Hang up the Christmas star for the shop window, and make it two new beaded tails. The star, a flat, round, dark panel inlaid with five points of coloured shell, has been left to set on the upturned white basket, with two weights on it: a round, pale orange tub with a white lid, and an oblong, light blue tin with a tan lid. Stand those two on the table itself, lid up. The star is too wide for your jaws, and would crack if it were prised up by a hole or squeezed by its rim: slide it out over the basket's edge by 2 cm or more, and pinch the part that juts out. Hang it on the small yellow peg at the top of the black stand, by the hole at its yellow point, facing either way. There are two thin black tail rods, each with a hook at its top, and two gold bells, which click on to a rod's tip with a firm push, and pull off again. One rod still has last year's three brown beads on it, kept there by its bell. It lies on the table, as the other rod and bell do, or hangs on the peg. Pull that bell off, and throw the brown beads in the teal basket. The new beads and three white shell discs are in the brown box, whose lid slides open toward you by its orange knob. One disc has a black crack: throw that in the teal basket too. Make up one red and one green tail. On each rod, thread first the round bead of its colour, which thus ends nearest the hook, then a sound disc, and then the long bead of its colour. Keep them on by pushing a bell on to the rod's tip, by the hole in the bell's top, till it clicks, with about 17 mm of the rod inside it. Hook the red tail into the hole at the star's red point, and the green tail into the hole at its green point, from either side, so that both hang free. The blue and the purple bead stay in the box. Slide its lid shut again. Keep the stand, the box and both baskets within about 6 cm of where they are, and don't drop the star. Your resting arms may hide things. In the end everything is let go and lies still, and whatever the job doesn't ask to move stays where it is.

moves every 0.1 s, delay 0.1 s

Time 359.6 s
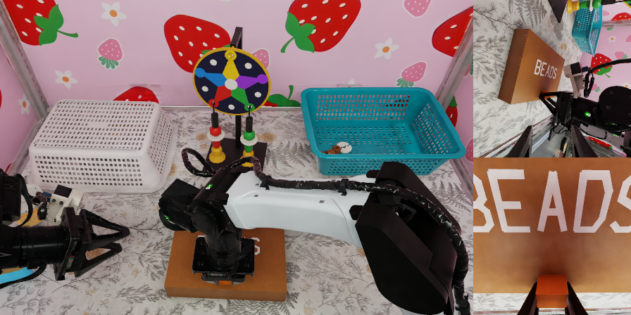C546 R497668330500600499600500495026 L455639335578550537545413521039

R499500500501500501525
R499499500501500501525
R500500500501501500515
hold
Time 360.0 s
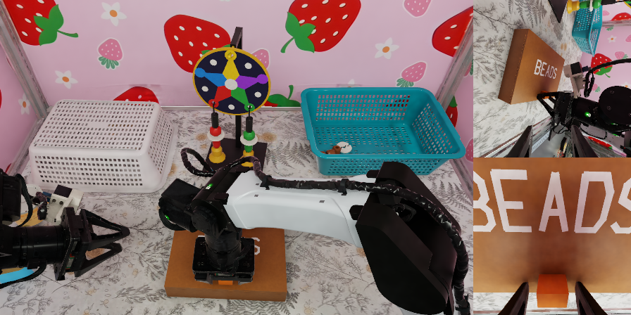C546 R497668330500600499600500496050 L455639335578550537545413521039

hold
hold
R500481499
R500463499
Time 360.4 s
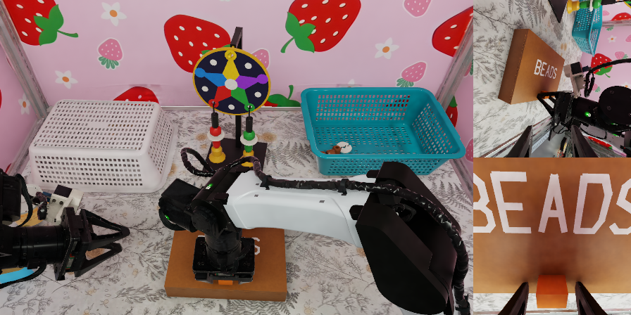C546 R497668331501600499600499496050 L455639335578550537545413521039

R510450499
R522446497
R538456494
R546465495
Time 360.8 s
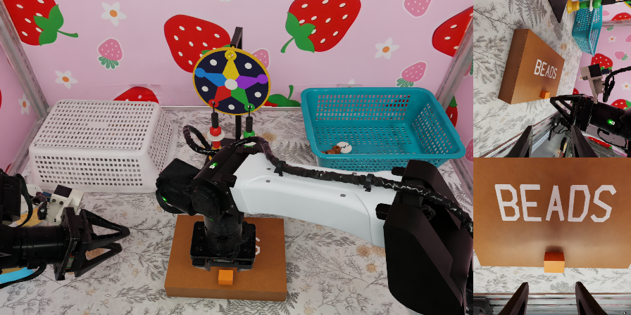C546 R498655331498600501600502495050 L455639335578550537545413521039

R548475496
R551484494497499496500
R550487494497498496500
R546487494498497497500
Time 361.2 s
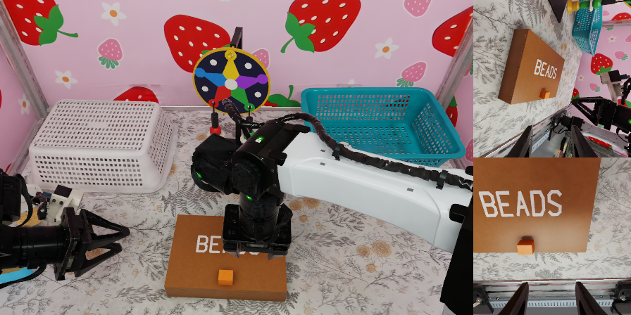C546 R511646332498600502600502492050 L455639335578550537545413521039

R534491494498497498500
R529492493498497498500
R526495494498497497500
R526497494497497497500
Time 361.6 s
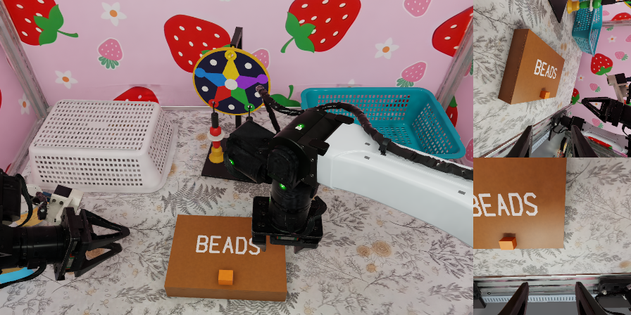C546 R521641332498600502600502492050 L455639335578550537545413521039

R524497494498498498500
R520497494498498498500
R517498493498498498500
R515499494498498498500
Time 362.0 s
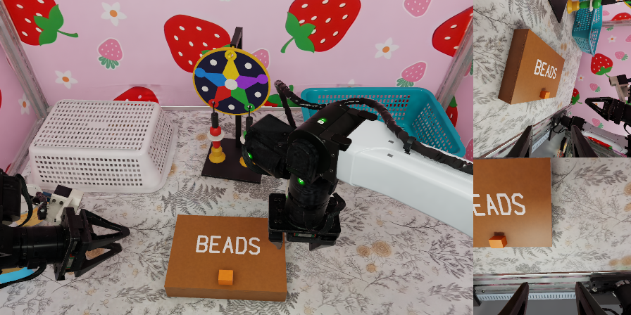C546 R527639332498600502600502493050 L455639335578550537545413521039

R515500494497498498500
R515500495497498498500
R514500494498498498500
R511501494498498498500
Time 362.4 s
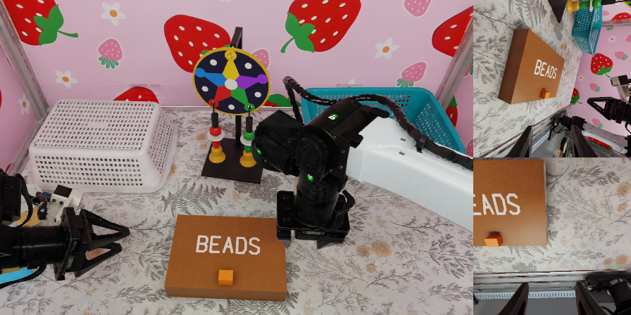C546 R530638332498600501600502493050 L455639335578550537545413521039

R508502493498498498500
R506503495498499498500
R506503495
R506503495
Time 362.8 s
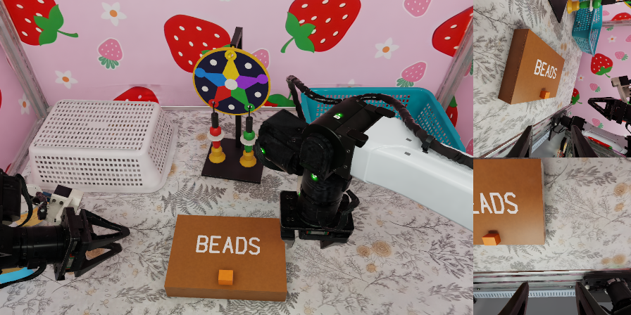C546 R531637331499600501600501494050 L455639335578550537545413521039

R506503495
R505503496
R503501497
hold
hold
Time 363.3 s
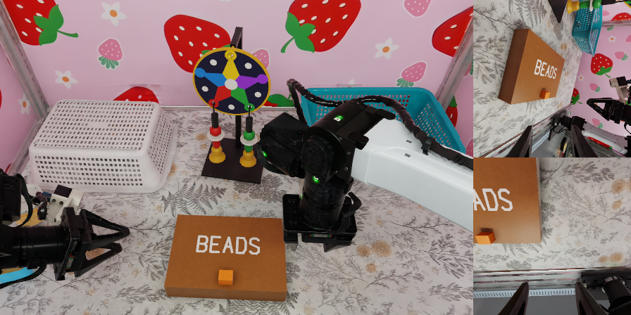C546 R532638330500600500600500494050 L455639335578550537545413521039

hold
hold
hold
hold
